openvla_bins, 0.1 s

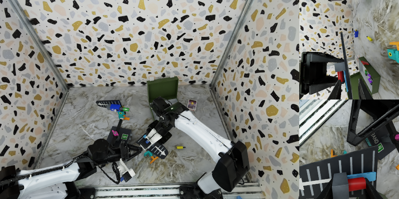R 13 196 732, -41 66 63, -69 -68 26, 47. L -51 239 710, 93 -5 36, -27 57 78, 24. Camera 884, 0 -64 -77

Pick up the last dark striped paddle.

128 128 128 128 128 128 99 131 127 129 125 130 124 63
